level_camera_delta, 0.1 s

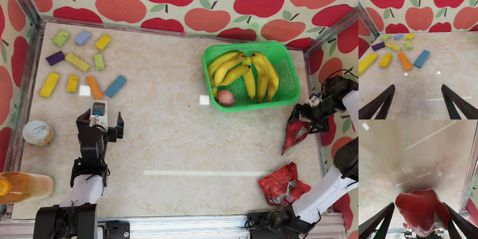R 641 810 224, -8 97 -24, 91 -3 -42, 88. L -104 781 225, 4 46 89, 100 1 -5, 89. Camera 849, 18 95 27, 98 -19 0

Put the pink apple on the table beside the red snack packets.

R494451501505499499501 L500500500
